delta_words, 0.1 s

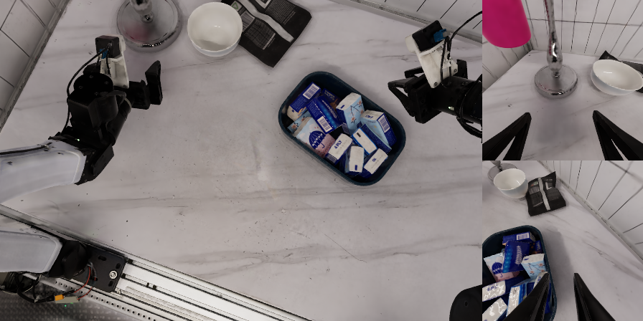R 293 606 283, -38 73 57, 84 1 55, 33. L -217 667 347, 14 40 91, 99 -3 -14, 90. Camera 751, 0 98 22, 100 0 0

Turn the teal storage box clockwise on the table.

R left 28 down 15 near 1 tipnear 6 ccw 10 tipleft 2 close 4
